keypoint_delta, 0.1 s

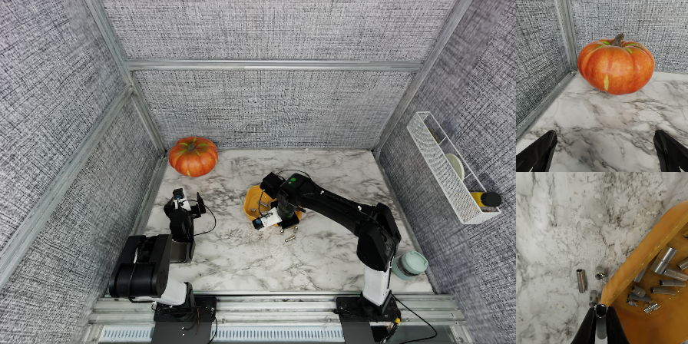R 90 760 373, -5 100 4, -39 -5 92, 11. L -284 748 475, -23 18 96, 97 0 24, 92. Camera 872, 0 78 63, 100 0 0

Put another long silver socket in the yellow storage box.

R497481527458495494470497475 L500500500
